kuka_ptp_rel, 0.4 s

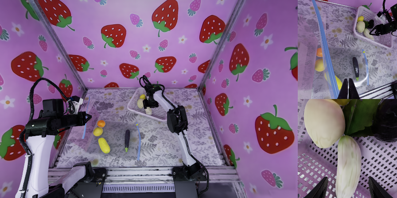R joints 26 137 125 -65 -5 13, 463 -67 86, 17 17 -97, 23 -96 -13, 67. L joints 7 59 79 -73 25 0, 239 265 318, 59 -35 -72, -14 -93 34, 3. Camera -110 -59 900, 63 -1 -78, -1 -100 0

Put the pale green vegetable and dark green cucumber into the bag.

R: PTP_REL {A1 0.35, A2 3.09, A3 -1.72, A4 4.84, A5 0.35, A6 0.38}
R: GRIP(68.0)
L: GRIP(0.0)
